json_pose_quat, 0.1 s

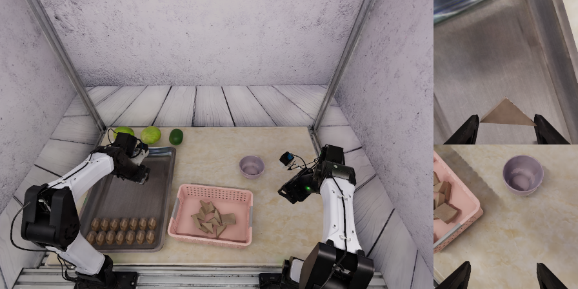R 267 -312 190, 43 37 -83, 64 -77 -1, 70. L 361 253 110, 33 -5 -94, -31 -95 -6, 58. Camera -166 -79 887, 67 2 -74, 1 -100 -2
{"right": {"position": [0.267, -0.312, 0.190], "rotation": [0.103, -0.898, -0.326, -0.276], "gripper": 0.070}, "left": {"position": [0.361, 0.253, 0.110], "rotation": [0.002, -0.973, 0.159, -0.170], "gripper": 0.058}}

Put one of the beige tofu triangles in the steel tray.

{"right": {"rotation": [0.103, -0.898, -0.326, -0.277]}, "left": {"position": [0.421, 0.319, 0.086], "rotation": [0.058, -0.957, 0.086, -0.269], "gripper": 0.056}}
